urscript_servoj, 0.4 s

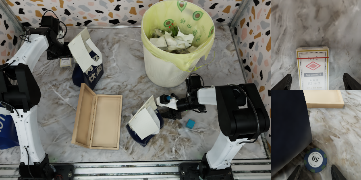R joints 4 109 42 -18 -57 -82, 259 -143 14, -2 84 -54, 100 0 -3, 49. L joints -1 139 119 -53 -1 -6, 539 301 45, 29 1 -96, 9 -100 2, 81. Camera -21 -40 843, 42 0 -91, -2 -100 -1
servoj([0.0733, 1.8967, 0.7339, -0.3222, -0.9980, -1.4341]) # right
rq_move(121) # right
servoj([-0.0203, 2.4221, 2.0692, -0.9242, -0.0224, -0.0987]) # left
rq_move(32) # left

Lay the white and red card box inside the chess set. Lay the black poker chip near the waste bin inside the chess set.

servoj([0.0747, 1.9318, 0.7369, -0.2967, -1.0167, -1.4521]) # right
rq_move(123) # right
servoj([-0.0164, 2.4467, 2.0150, -0.8295, -0.0341, -0.1073]) # left
rq_move(28) # left
